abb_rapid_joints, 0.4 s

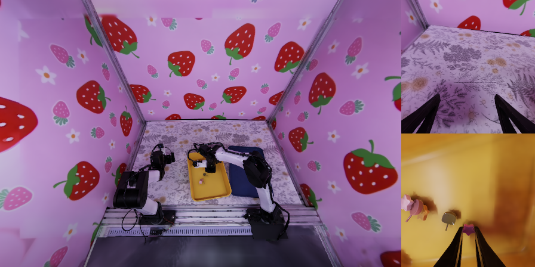R joints 47 121 88 -53 -5 -40, 274 3 22, -1 11 -99, 100 -6 -2, 21. L joints 0 89 24 34 -1 -4, 383 305 64, 86 1 -51, 5 -100 7, 93. Camera -105 60 889, 63 0 -78, -1 -100 0
T_ROB_R: MoveAbsJ [47.1,121.4,88.4,-53.2,-5.1,-40.5], vmax, fine, tool0;
T_ROB_R: g_MoveTo 20.7;
T_ROB_L: MoveAbsJ [0.2,88.6,24.5,33.8,-1.0,-4.5], vmax, fine, tool0;
T_ROB_L: g_MoveTo 93.4;

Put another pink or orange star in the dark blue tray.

T_ROB_R: MoveAbsJ [44.9,112.6,101.0,-73.7,-4.6,-37.9], vmax, fine, tool0;
T_ROB_R: g_MoveTo 17.7;
